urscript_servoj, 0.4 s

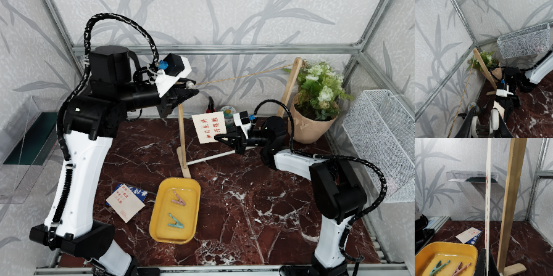R joints 21 111 69 54 -69 12, 382 10 278, 0 100 7, 100 0 -1, 1. L joints -17 92 130 -54 44 36, 324 83 532, 45 -86 -22, -85 -34 -40, 20. Camera -123 50 886, 64 0 -77, -1 -100 0
servoj([0.3652, 1.9434, 1.2066, 0.9505, -1.2032, 0.2072]) # right
rq_move(253) # right
servoj([-0.3010, 1.6016, 2.2632, -0.9420, 0.7608, 0.6301]) # left
rq_move(200) # left

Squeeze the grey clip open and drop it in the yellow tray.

servoj([0.3831, 1.8329, 1.0676, 0.6718, -1.1875, 0.1552]) # right
rq_move(255) # right
servoj([-0.3489, 1.4776, 1.9977, -1.0352, 0.5716, 0.6360]) # left
rq_move(205) # left
